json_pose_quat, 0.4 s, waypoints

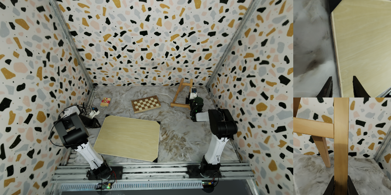R 532 -314 148, 99 -11 -9, -9 -98 15, 18. L 295 411 51, 9 -45 -89, -21 -88 43, 31. Camera -117 75 888, 63 -3 -77, -2 -100 2
{"right": {"position": [0.532, -0.314, 0.148], "rotation": [0.089, 0.740, 0.016, 0.667], "gripper": 0.018}, "left": {"position": [0.295, 0.411, 0.051], "rotation": [0.227, 0.967, -0.094, 0.070], "gripper": 0.031}}

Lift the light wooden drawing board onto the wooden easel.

{"right": {"position": [0.532, -0.314, 0.147], "rotation": [0.087, 0.740, 0.014, 0.667], "gripper": 0.005}, "left": {"position": [0.293, 0.410, 0.052], "rotation": [0.229, 0.967, -0.094, 0.065], "gripper": 0.030}}
